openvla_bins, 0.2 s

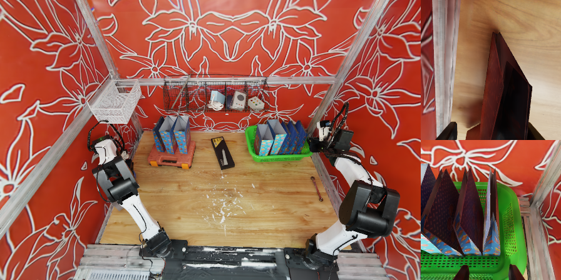R 515 0 888, -1 -29 96, 100 -3 0, 37. L -432 185 904, 3 71 70, 98 -15 11, 58. Camera 881, -2 -67 -74

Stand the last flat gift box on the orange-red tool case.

128 128 128 128 128 128 103 128 128 128 128 128 128 156
